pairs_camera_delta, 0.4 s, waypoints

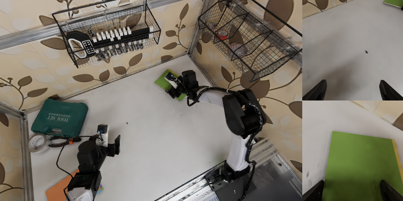R 125 -91 874, -47 -21 86, 62 -77 15, 85. L -195 171 666, 11 -41 91, 99 13 -6, 85. Camera 766, 1 -44 -90

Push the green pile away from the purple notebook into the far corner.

R: position x=+23 y=-8 z=+19 rotation rx=-1.9 ry=+2.6 rz=+2.5 grip=-1 | L: position x=+0 y=+0 z=+0 grip=+1
